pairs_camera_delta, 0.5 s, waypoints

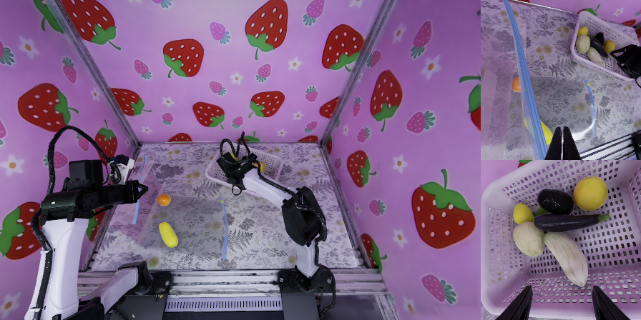R -3 73 908, 5 3 100, 81 59 -6, 61. L -327 99 669, 35 -1 94, 93 -12 -35, 3. Camera 900, 0 -63 -78

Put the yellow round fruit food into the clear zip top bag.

R: position x=+77 y=-30 z=+3 rotation rx=+6.6 ry=+8.1 rz=+15.6 grip=+1 | L: position x=+0 y=+0 z=+0 rotation rx=+0.1 ry=+0.0 rz=+0.0 grip=-3
